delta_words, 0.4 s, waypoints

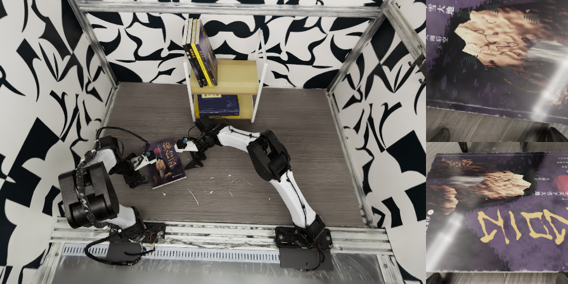R -114 891 434, -76 58 -30, -37 0 93, 90. L -282 890 365, 33 92 19, 48 0 -88, 79. Camera 904, 1 86 50, 100 -2 0

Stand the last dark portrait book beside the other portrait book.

R left 10 down 26 near 14 tipnear 2 cw 1 tipright 4 open 1 L right 1 down 8 tipaway 0 close 1
